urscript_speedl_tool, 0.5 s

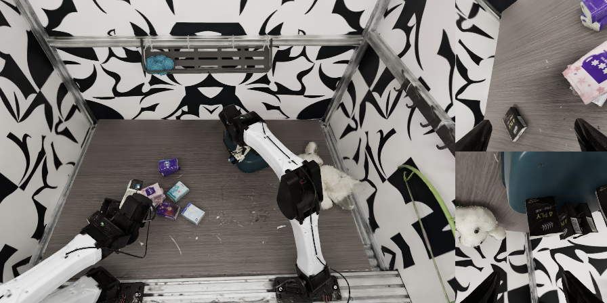R 137 697 592, 49 70 51, -63 -11 77, 62. L -327 758 353, -41 58 71, 84 54 4, 87. Camera 879, 2 79 61, 100 -2 0

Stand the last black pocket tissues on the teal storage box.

speedl(in_tool([-0.022, -0.064, -0.031, -0.03, 0.01, 0.24]), a=5) # right
rq_move(74) # right
speedl(in_tool([-0.059, -0.045, 0.046, -0.26, -0.52, 0.43]), a=5) # left
rq_move(0) # left
